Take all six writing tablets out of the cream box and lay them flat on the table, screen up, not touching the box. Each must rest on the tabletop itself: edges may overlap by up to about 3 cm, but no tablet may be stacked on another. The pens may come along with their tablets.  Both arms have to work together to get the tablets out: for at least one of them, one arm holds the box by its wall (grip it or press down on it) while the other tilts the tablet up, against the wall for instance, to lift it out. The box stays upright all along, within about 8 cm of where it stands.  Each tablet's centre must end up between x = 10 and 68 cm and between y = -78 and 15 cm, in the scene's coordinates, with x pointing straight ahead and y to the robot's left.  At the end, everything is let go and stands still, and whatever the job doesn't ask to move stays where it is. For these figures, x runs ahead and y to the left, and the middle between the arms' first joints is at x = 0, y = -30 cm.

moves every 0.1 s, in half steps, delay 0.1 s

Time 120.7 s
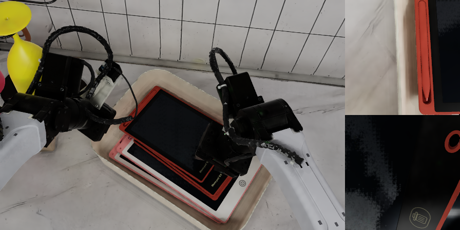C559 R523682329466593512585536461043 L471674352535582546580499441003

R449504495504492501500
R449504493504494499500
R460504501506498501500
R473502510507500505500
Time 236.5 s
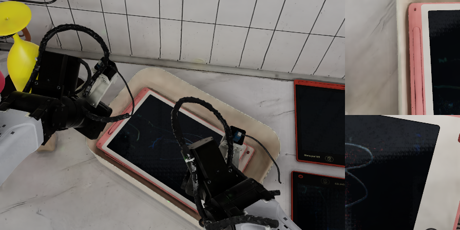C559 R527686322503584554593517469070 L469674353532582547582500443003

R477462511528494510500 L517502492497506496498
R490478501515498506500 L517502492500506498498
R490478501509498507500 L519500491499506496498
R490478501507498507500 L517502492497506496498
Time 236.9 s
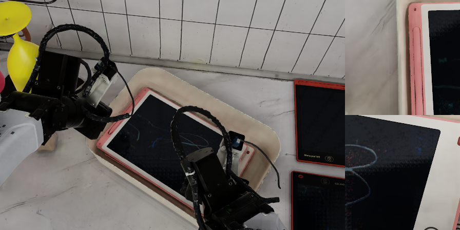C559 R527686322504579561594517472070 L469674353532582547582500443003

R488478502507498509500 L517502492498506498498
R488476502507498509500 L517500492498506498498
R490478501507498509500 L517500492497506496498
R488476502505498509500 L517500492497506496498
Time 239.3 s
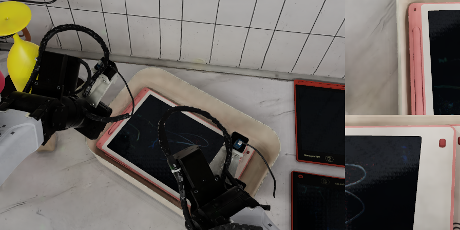C559 R527685324515577562587520454070 L469674353532582547582501443003

R434442535528510545500 L517500492498506498498
R436440533531508546500 L517500492497506496498
R436440533531508548500 L515502492497506496498
R443444528531506546500 L517502492498506498498
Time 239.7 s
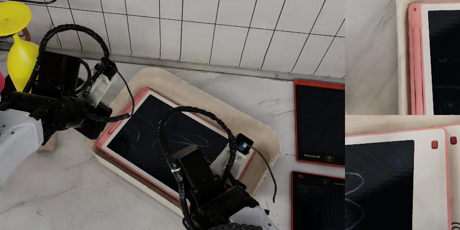C559 R527685324517576563582525448070 L469674353532582547582501443003

R449450523528504545500 L517502492497506496498
R462460515523502537500 L517500492497506496498
R475472509516502530500 L517502492497506496498
R473472510514502526500 L517502492497506496498
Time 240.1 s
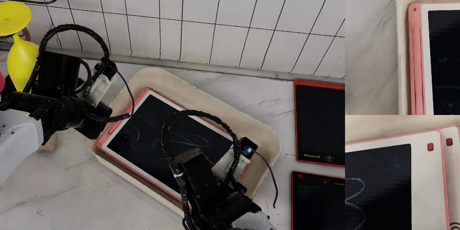C559 R528684325516573566579531447070 L469674353532582547582501443003

R473472510511500525500 L517500492497506496498
R473474510509500525500 L517500492497506496498
R473472510509500525500 L517500492497506496498
R473474510509500525500 L517500492497506496498
R473474508509500525500 L517500492497506496498
R473472510509500525500 L517502492497506496498
R473474510509500525500 L517500492497506496498
R473474510509500525500 L515502492497506496498
R473474508509500525500 L517502492497506496498
R473474510509500525500 L517500492497506496498
R473474508509500525500 L517500492497506496498
R473474508509500525500 L517500492497506496498
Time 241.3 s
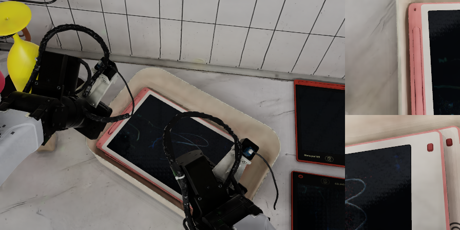C559 R528684325515573567579532447070 L469674353532582547582501443003

R456452516515498534500 L517502492497506496498
R437432525520496544500 L517502492497506496498
R437420527523494547500 L515500492497506496498
R437410525525492551500 L517500492497506496498
R437396525528490557500 L517502492497506496498
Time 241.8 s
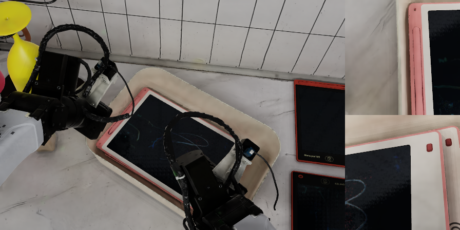C559 R528684325515573567578533447070 L469674353532582547582501443003

R435384527532490560500 L517500492497506496498
R435372525537490564500 L517500492497506496498
R437360525541490565500 L515502492497506496498
R436352523543490565500 L517502492497506496498
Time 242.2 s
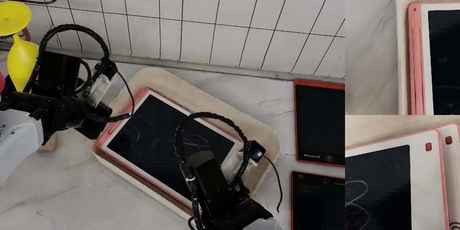C559 R528683324507572569574542448070 L469674353532582547582501443003

R438346521545490564500 L517500492497506496498
R438340523545490564492 L515502492497506496498
R441334524545490564492 L517502492497506496498
R439330526545488564491 L517500492497506496498
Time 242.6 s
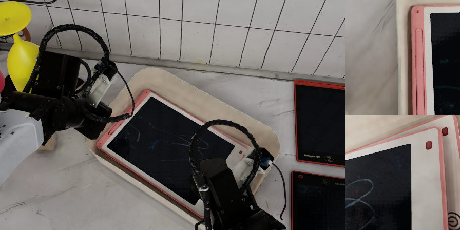C559 R528682323500570571569551449067 L469674353532582547582501443003

R437326527547486566494 L515502492
R437326529546484568491 L513500492
R441334528543482565494 L511502492
R451340529540484557492 L511502492
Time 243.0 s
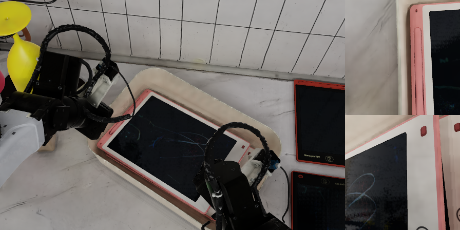C559 R526678322487566574561564454055 L470674353533582547581501442003

R479356523534490546495 L505500495
R493370523532494540494
R501380522529496536500
R511386523528502530500
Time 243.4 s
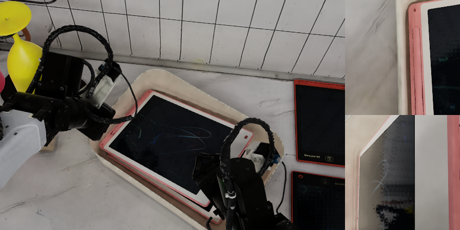C559 R522672323472559576553575461047 L471674353533582546581501441003

R520390526528506526500
R517388524530510524500
R515386524532510524500
R513384522532512526500
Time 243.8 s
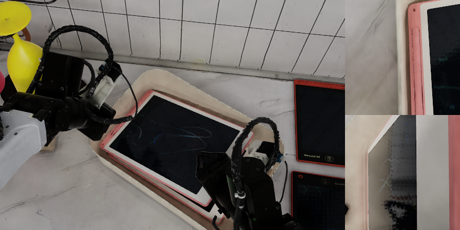C559 R522671324466556576549579463047 L471674353534582546580500441003

R513384522532512526500
R513382522532512526500
R511382523532510528500
R513386522530510526500
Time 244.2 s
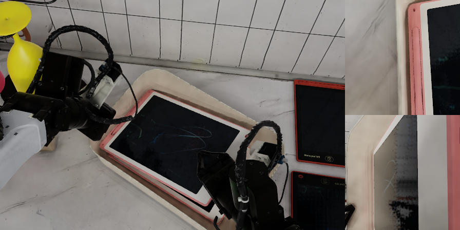C559 R522670324464553577545582465047 L471674353534582546580500441003

R513392520528512525500
R511392521525512519500
R509392523524512513500
R511392523524510513500
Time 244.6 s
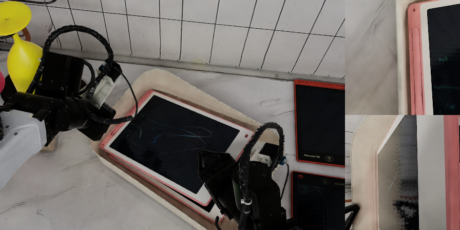C559 R522669324463551578543584466047 L471674353534582546580500441003

R509392523524510513500
R509392521524510513500
R509392523524510513500
R509392523524510513500
R509398521522510513500
R510420517517508510500
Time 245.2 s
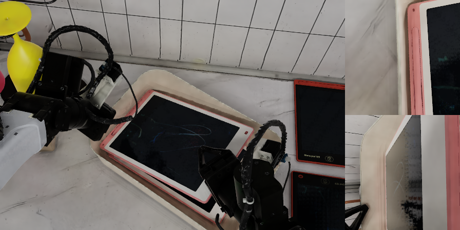C559 R521664325462547580540586469046 L471674352535582545580499440003

R512458511511508505500 L496500503
R512498502502506498500 L489500508503494504498
R512522498495504497500 L479500511503492508499
R510526497493502495500 L477500511503492508499
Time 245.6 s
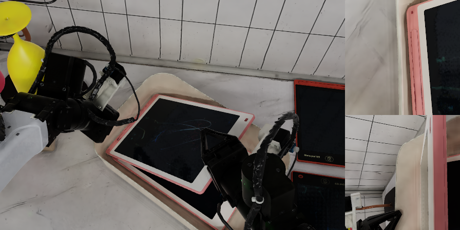C559 R522653327463537585535590476046 L474674351539582543578496438003

R507526495494500497500 L479500511503492508499
R503526495494500497500 L479502511503492508499
R503524494494500497500 L479500511503492508499
R501524494494498497500 L481500509503492506499
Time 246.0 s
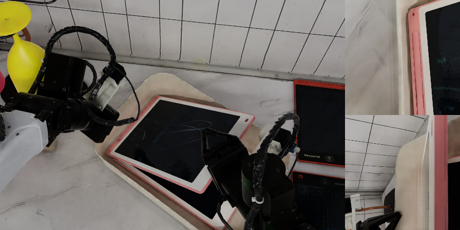C559 R522653327463537585535590476046 L474674351539582543578496438003

R501522494494500497500 L481500509503492506499
R499518496494498497500 L483500508503492506499
R499516496 L483500508503492506499
R500514498 L483500508503492506499
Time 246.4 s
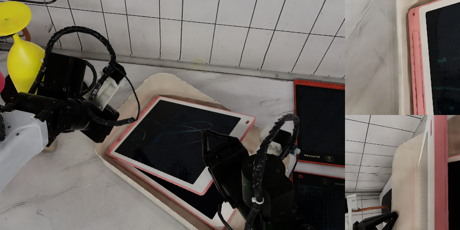C559 R522654327464539585536590474046 L474674351539582543578496438003

R498510498 L483500508503494506499
R498506498 L483500508503494506499
R498506500 L485500508503494506499
R498504500 L487500508503494506499
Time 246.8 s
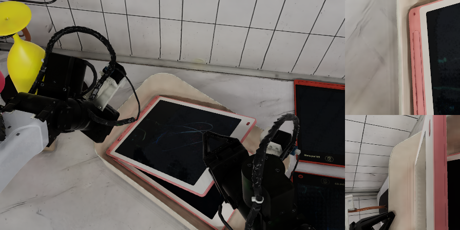C559 R523655327464540584536589473046 L474674351538582543578496438003

R498504500 L489500506503496506499
L489500506503496504499
L491500505
L491500505
